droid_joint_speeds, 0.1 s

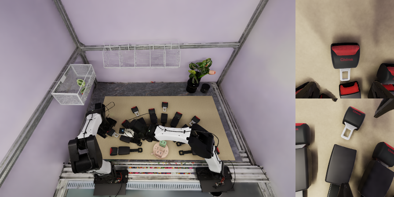R joints 65 121 88 -16 -3 -19, 222 200 76, 23 62 -75, 97 -15 17, 0. L joints 11 87 59 -58 4 -48, 266 339 78, 8 -6 -99, 85 -52 10, 76. Camera -111 69 912, 61 0 -79, -3 -100 -2

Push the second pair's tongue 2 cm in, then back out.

[0.00, 0.01, 0.03, -0.01, -0.01, -0.01, 1.00, -0.02, 0.00, -0.02, 0.03, 0.00, -0.02, 0.19]
